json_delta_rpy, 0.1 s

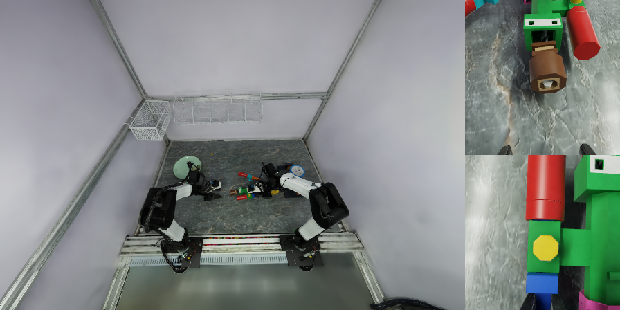R 247 -102 50, -4 52 -85, 99 13 3, 12. L 263 123 50, 8 -84 -53, -99 -10 1, 43. Camera -108 38 889, 62 0 -78, -2 -100 -1

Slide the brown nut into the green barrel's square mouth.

{"right": {"grip": 0.00}, "left": {"position": {"x": 0.2, "y": 1.3, "z": -0.2}, "grip": 0.47}}
